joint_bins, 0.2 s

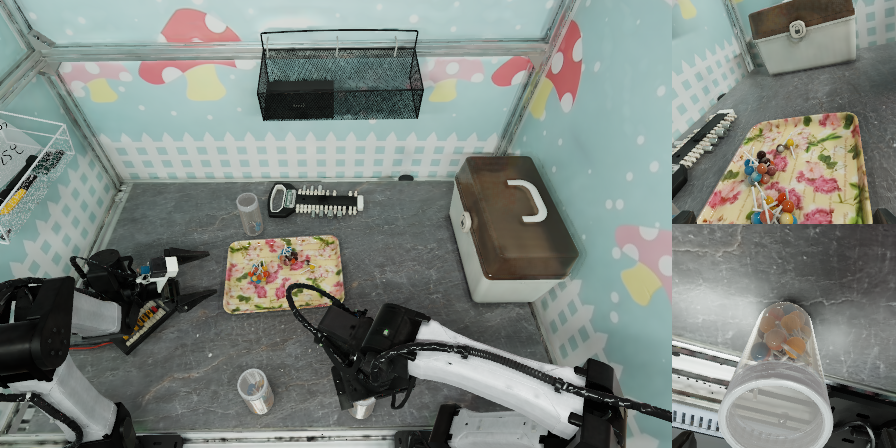R joints 63 66 55 -76 0 46, 83 -148 137, 2 4 -100, 26 -97 -4, 83. L joints 8 100 29 57 80 30, 323 187 144, 31 -95 -5, -92 -29 -27, 83. Camera -123 -80 864, 63 -2 -78, -2 -100 1

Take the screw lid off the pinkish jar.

129 133 127 129 129 129 224 128 128 128 128 128 128 231
